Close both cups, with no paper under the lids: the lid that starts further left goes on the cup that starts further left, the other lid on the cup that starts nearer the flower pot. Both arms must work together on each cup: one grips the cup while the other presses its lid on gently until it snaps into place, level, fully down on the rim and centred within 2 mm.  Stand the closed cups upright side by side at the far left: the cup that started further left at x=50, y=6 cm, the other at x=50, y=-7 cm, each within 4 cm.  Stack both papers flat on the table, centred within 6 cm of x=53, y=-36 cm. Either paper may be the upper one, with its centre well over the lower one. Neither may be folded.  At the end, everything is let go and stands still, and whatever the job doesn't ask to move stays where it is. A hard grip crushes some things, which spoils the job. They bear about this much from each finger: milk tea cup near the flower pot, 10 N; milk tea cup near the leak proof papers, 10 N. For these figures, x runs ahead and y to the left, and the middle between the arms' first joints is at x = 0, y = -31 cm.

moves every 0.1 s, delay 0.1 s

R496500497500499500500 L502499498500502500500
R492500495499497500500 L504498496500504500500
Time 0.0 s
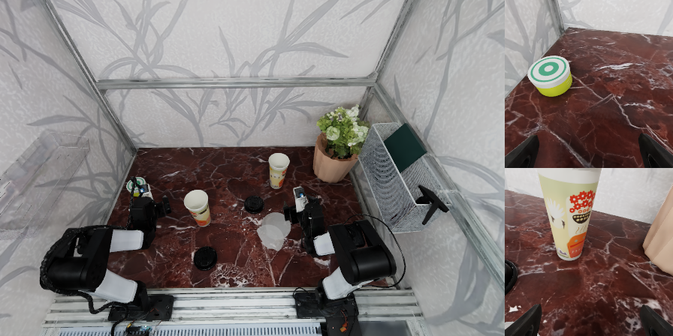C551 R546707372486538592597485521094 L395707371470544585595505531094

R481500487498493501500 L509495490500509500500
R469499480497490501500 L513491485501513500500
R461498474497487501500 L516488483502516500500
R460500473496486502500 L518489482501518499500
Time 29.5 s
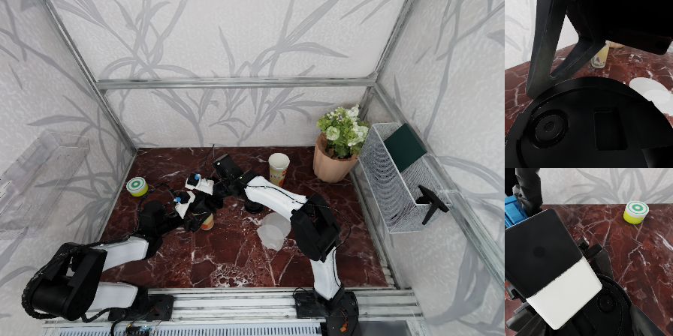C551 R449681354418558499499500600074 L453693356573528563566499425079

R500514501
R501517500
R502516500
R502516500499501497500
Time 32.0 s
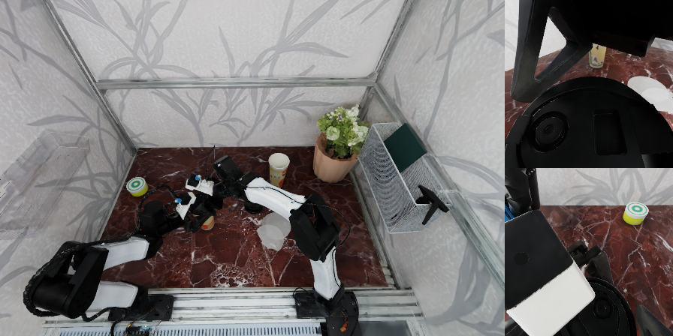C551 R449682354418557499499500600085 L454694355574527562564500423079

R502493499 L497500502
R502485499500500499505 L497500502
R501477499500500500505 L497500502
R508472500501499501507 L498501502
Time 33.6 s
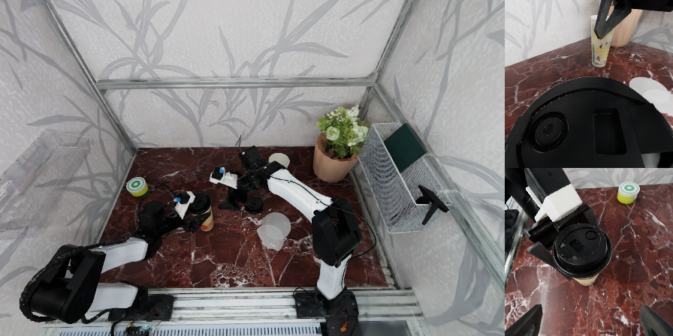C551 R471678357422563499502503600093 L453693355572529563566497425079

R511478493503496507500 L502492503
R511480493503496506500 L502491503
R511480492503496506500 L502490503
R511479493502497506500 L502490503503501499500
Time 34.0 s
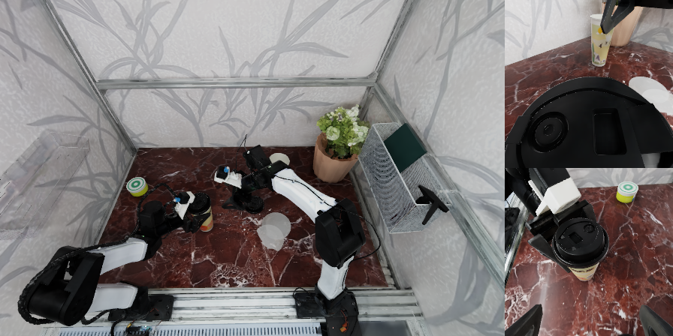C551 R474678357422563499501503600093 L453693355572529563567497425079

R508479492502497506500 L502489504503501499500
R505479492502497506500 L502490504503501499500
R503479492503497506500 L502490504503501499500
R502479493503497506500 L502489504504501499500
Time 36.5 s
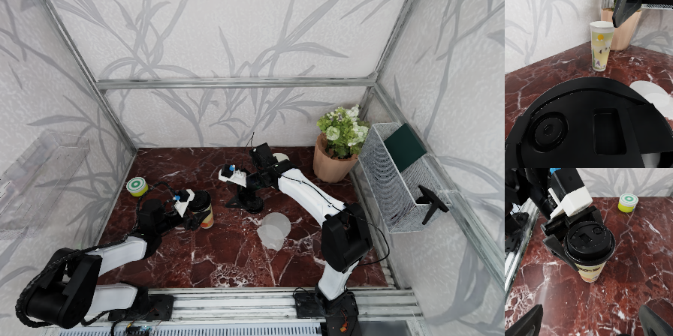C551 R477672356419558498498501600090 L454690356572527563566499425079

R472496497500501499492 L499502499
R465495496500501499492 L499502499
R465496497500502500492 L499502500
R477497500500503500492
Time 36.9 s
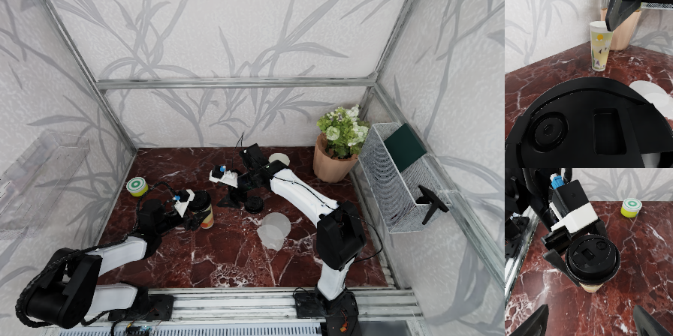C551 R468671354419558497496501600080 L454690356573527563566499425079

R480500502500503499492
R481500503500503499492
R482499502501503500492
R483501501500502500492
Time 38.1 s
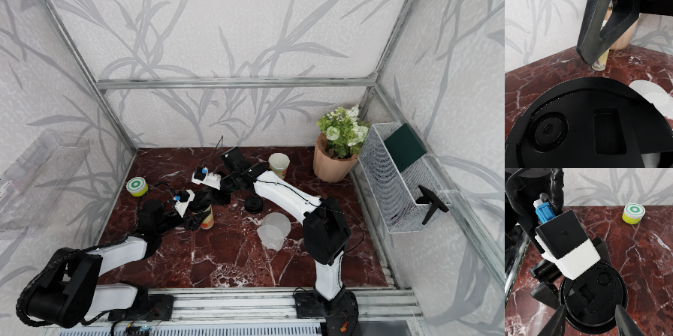C551 R456673354419558497498501600045 L454691356573527563566499425079

R494499501501501500492
R496498500501502500492
R496498500501501500492
R496498500500501500493
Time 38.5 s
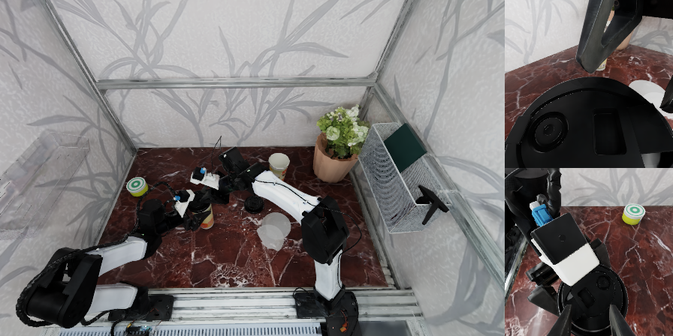C551 R455674354419558498498501600034 L454691356573527563566499425079

R497498500
R497498500
hold
hold
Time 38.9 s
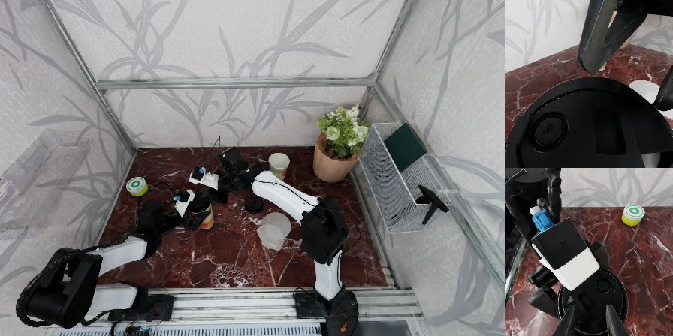C551 R454673354419558498498501600029 L454691356573527563566499425079

hold
hold
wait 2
R500503500 L500506500
R500506500 L500512500
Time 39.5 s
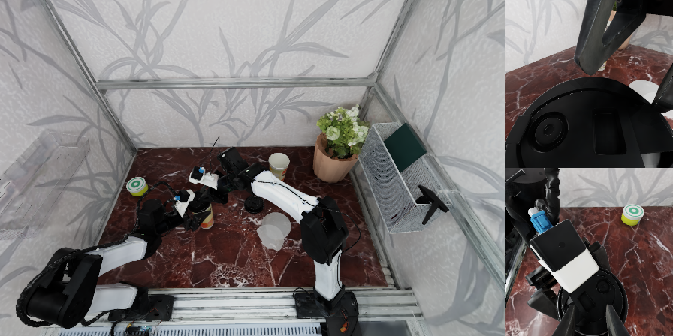C551 R454673354419558498499501600029 L454691356573527563566499425079

R500510500 L500510500
R501514499
R502518498
R502520498
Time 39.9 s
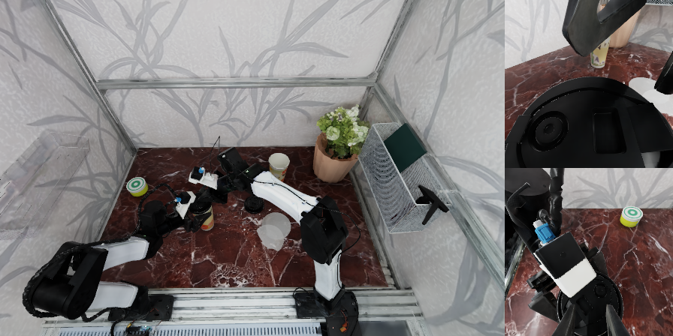C551 R454674354418558499499500600029 L454694356573528563565498424079

R502518498
R501518499
R502518498
R502518499
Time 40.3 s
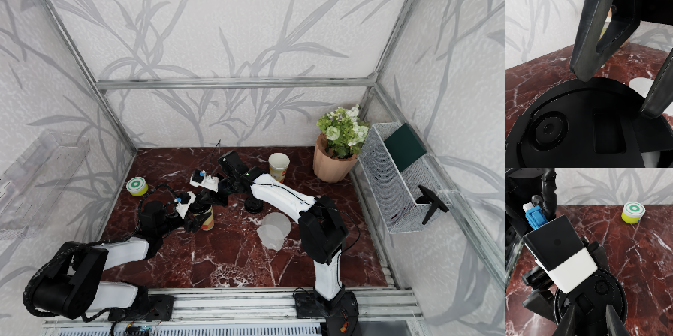C551 R454678354418558499499500600029 L454694356573527563565499424079

R502517498
R502517498
R503517497
R504517496498500498500
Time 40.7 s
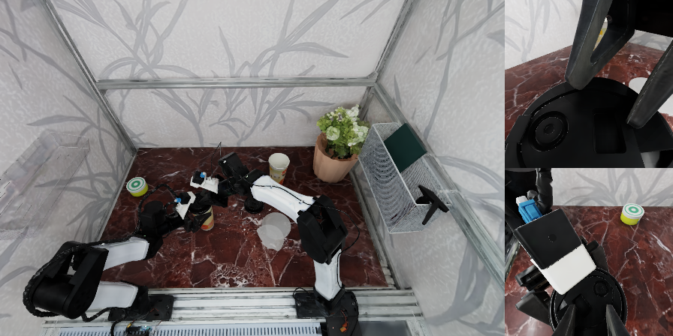C551 R453679355417556500499498600029 L454694356573527563565499424079

R505517496497500497500
R505517496497500496500
R505517496497500496500
R505517495497500496500
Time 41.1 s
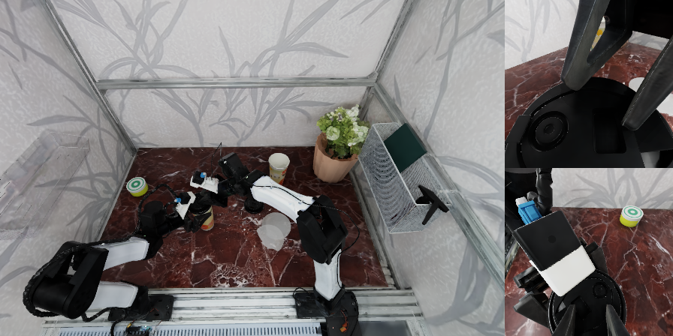C551 R453679355417555500498498600029 L454694356573527563565499424079

R505517495497500496500
R505515496497501496500
R506514496497501495500
R506514496496501495500
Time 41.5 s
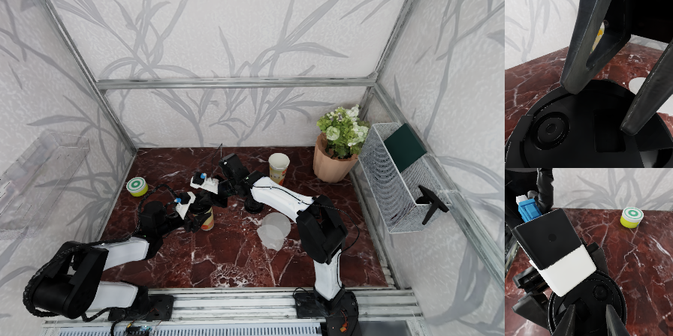C551 R452679355416554500498497600029 L454694356573527563565499424079

R506514496496501495500
R506514495496501495500
R506514496496501495500
R506513496496501495500
R506513496496501495500
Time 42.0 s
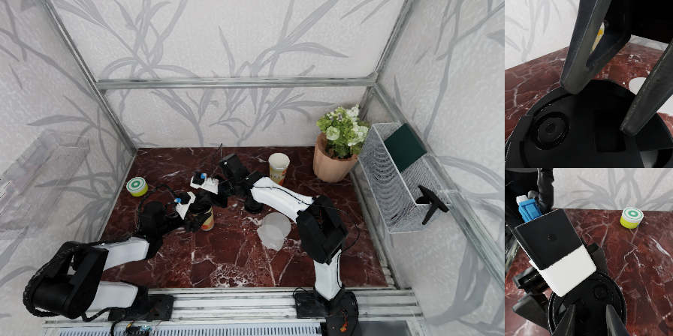C551 R452679355416554500498497600029 L454694356573527563565499424079

R506513496496501495500
R506508496497501495500
R506502496497501495500
R505493496497501495500
R505485496497501495500
R512476498497501497509
R518469500499500499509
R529469503501500501528 L500498500
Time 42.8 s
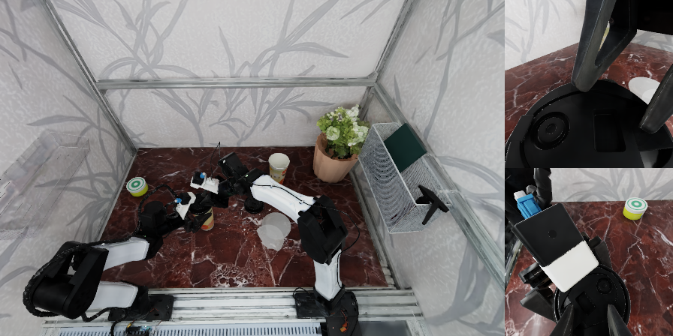C551 R455679353420560498499502600035 L454694355573527562565500424079

R537469503502499503523 L500497500
R539469504503499504512 L500496500
R533469501505498506520 L500495500
R523467498506496508520 L500494500
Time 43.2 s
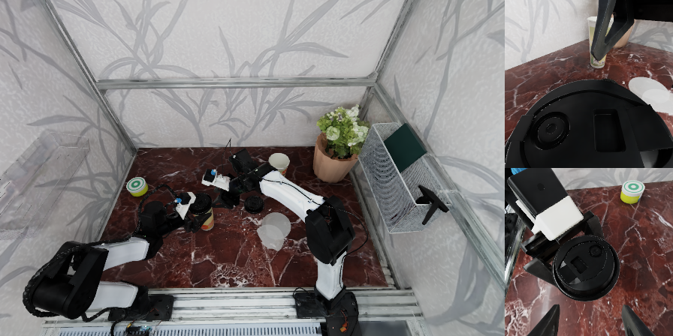C551 R466680356423564498503506600064 L454694355573527563565499424079

R518468496506495509511 L500493500
R513467498507495509500 L501493501
R511467499507496509500 L501492501
R509467500507496509500 L501492502
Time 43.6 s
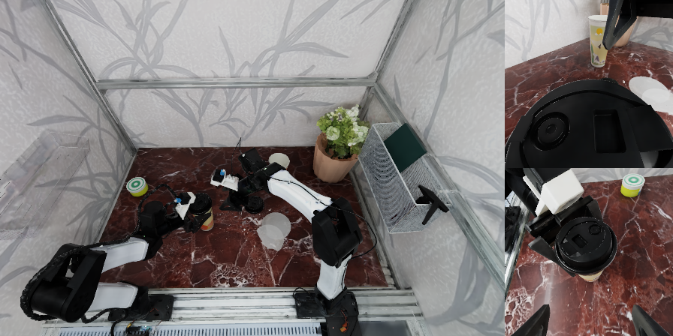C551 R472681355424565497502507600078 L454694355573528563566499425079

R505467499507496509500 L501492502
R505467499507497510508 L501491502
R505467499507497509508 L501490502
R507466499507497509500 L500490502
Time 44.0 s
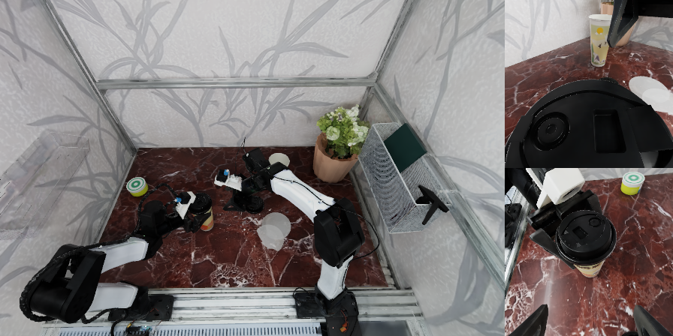C551 R475681355424565497501507600084 L454694355572529563566498425079

R505465501507497510500 L501489502
R503466500507497510500 L501490502503501499500
R500467499507497509500 L501490502503501499500
R498467499507497509500 L501490502503501499500
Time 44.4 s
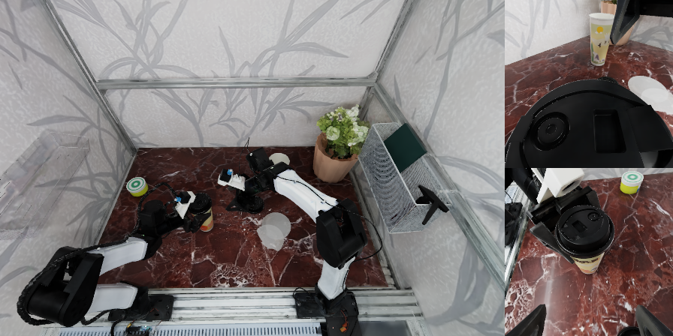C551 R477681356424564497501507600086 L453693355572530562566497425079

R498466500507497509500 L502490502504501499500
R498466500507497509500 L502490502504501499500
R498469501506498508500 L502493501503501499500
R498477502505498506500 L501495501
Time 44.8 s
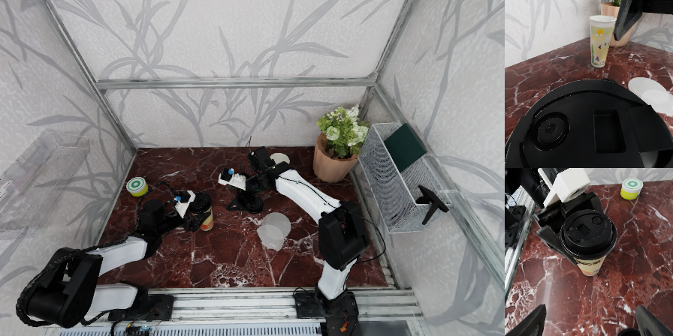C551 R478677355421562497500505600086 L454692355572529563566498425079

R497487503503499504500 L501495501
R498495503 L501496500
R499500503 L501498500
R499500503
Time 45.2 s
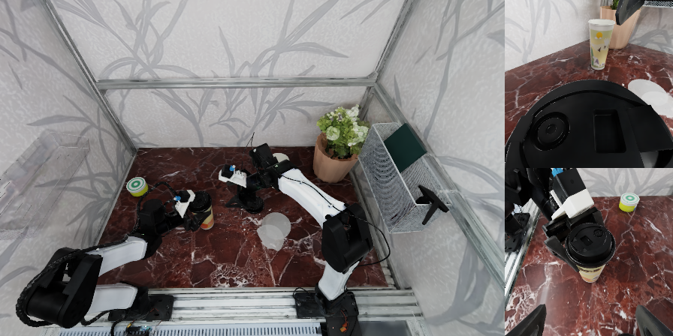C551 R477672355419558497498502600086 L454691356573528563566499424079

R499501503
R499501502
R500502501
R500503501
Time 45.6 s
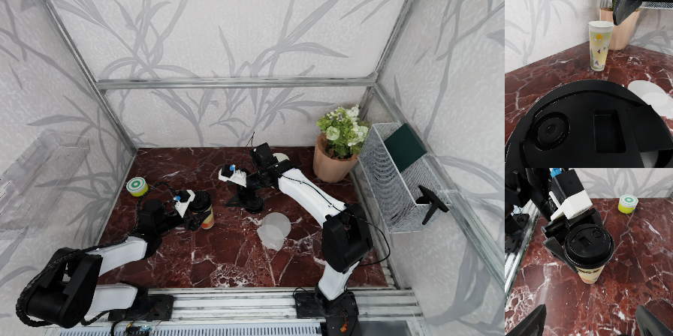C551 R477672355418558498498501600086 L454690356573527563565499424079

R500503501
R500503501
R500502501
R500503501
R505503502500502499500 L500498500
R509504504500504500500 L500494500
R522507508500509501500 L500483500
R534510509500513503500 L500473500
R542508510500516504500 L493473504499497500500
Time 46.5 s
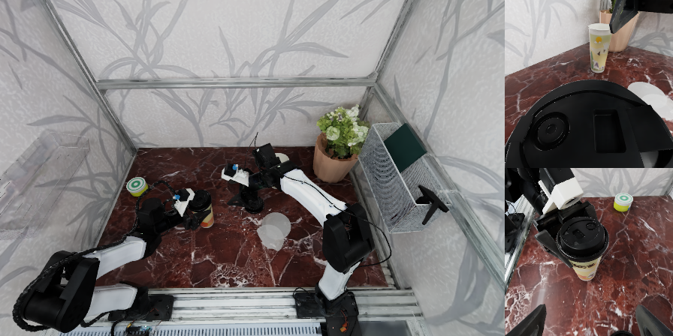C551 R480674358418557501503501600086 L454687356573526563565500424079

R543503513502517505500 L487481507496495501500
R539500513503516506500 L482493510494493501500
R538502513503516506500 L477499514493490501500
R538504514503516506500 L473500518494488501500
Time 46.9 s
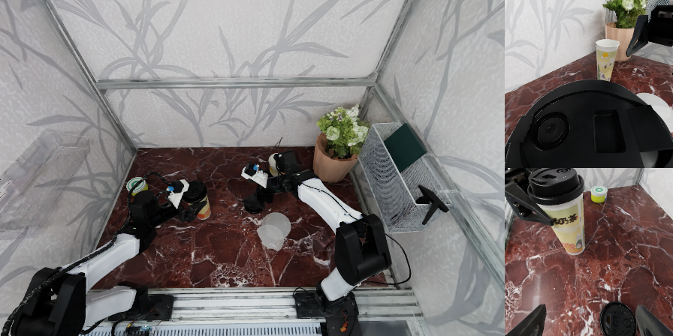C551 R495677362418554517521501598086 L451678359570524567569501427079

R537504514503515506500 L470499521495487500500
R537504516503515506505 L466499525497485500500
R536504516504515507505 L464502527497484500500
R535504516504515507500 L464505528496483500500
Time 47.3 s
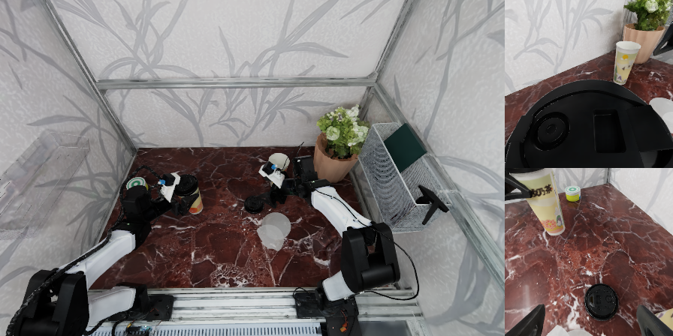C551 R507680367420551531536501593088 L443675364563524573576501434079

R534504518505515507500 L462504530497482500500
R533502521505515506500 L461501532498481500500
R533502522506515506500 L459501533499481500500
R533504524506515506500 L458501533499481500500
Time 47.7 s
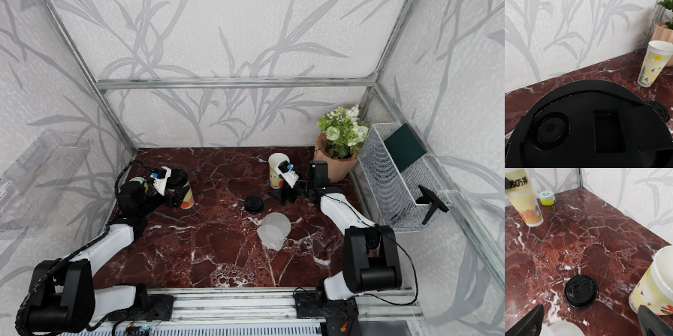C551 R522683375425545548554501584090 L431677373549527583586499449079

R533509526505515506500 L457501533500480500500
R533513528504515505500 L458501532500480500500
R531514526503515505500 L458501532501480500500
R529512524503514504500 L457501532501480500500
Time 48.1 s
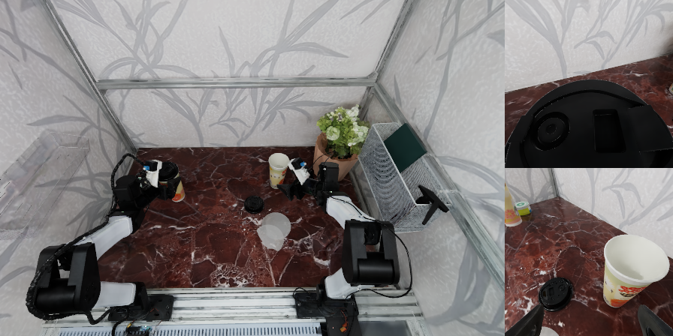C551 R533685383431539561566500575090 L419678382534528590594499465079

R525510520504513503500 L459501529501481500500
R520508516503511502505 L459502529501481500500
R515508512502509502505 L458502529501481500500
R511507508501507501500 L464503525500484500500
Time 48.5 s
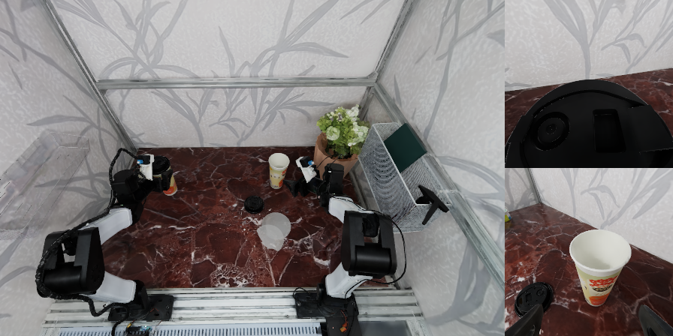C551 R540686389437534569574500568093 L408679391520528594598499480079

R508507505500505501500 L465504523500484500500
R505508502499504500500 L468505520500485500500
R503509500498503500500 L469506519500486500500
R503510499498503500500 L476506513500489500500
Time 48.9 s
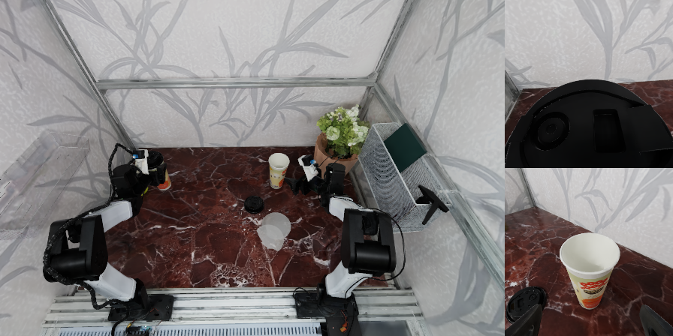C551 R541686391438532572576499565093 L399680397508528596600499492079

R503510499498503500500 L481509509500491500500
R503510499498503500500 L485510508501492500500
R502509499 L485512508500493500500
R501506500 L486512507500493500500
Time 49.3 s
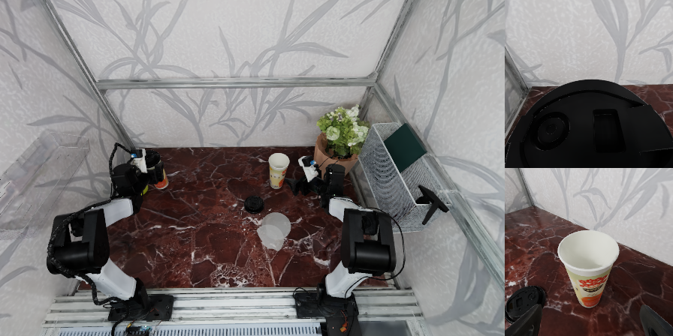C551 R542687390439533572577500564093 L395682400502528596600499498079

R501502500 L487509506500494500500
L489507505501495500500
L491509504501495500500
L492510503501496500500
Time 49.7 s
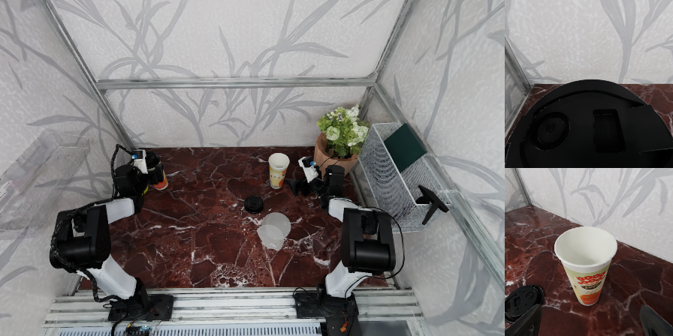C551 R542688391440534573578500563093 L394684401500528596600499500079

L492512501500496500500
L493511500499496500500
L493511499499496499500
L493512499498496499500
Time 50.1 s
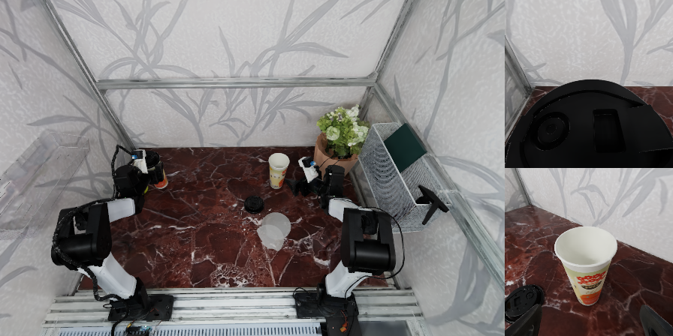C551 R542688391440534573578500563093 L393684402499526597600500501079

L494512498498497499500
L494513498497497499500
L494513498497497500500
L495513498497497500500
